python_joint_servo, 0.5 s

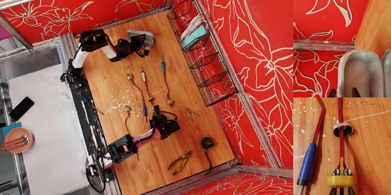R joints 8 117 77 -37 -46 -71, 387 -130 54, 6 73 -68, 99 -10 -2, 14. L joints -1 122 43 73 -26 83, 488 369 92, 90 43 -9, -4 -12 -99, 18. Camera 246 -350 1400, 9 24 -97, 94 -33 1
right.servo_j([0.144, 2.050, 1.337, -0.647, -0.798, -1.235])
right.gripper.move(0.014)
left.servo_j([-0.016, 2.137, 0.756, 1.276, -0.457, 1.452])
left.gripper.move(0.018)

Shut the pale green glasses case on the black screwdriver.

right.gripper.move(0.007)
left.servo_j([-0.076, 1.856, 0.944, 0.445, -0.694, 0.710])
left.gripper.move(0.019)
